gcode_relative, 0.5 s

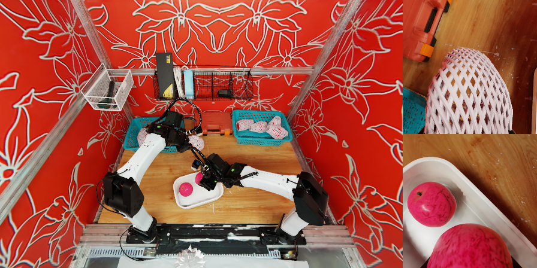R 226 59 106, 24 55 -80, 90 -43 -2, 58. L 374 131 212, 40 -39 -83, -89 -38 -25, 59. Camera -126 57 875, 64 1 -77, 1 -100 -1

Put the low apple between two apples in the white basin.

T1 G91 G1 X-2.8 Y7.0 Z-43.4 A-1.5 B0.8 C-0.3 S52.8
T2 G91 G1 X26.4 Y43.7 Z2.2 A-5.2 B-1.4 C12.0 S53.4
